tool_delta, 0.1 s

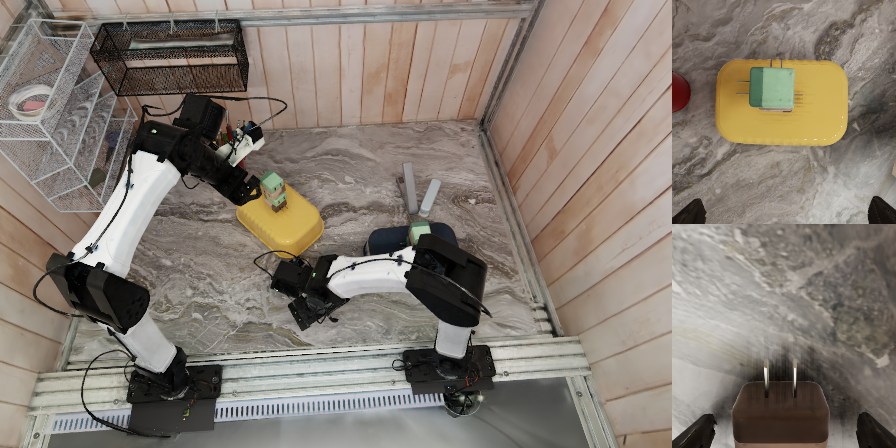R -53 930 332, -10 98 16, 83 -1 56, 81. L -209 687 527, 28 89 35, 74 3 -67, 92. Camera 948, -1 85 52, 100 1 0

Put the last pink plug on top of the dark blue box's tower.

R499499499501500500501 L493503497500503502501
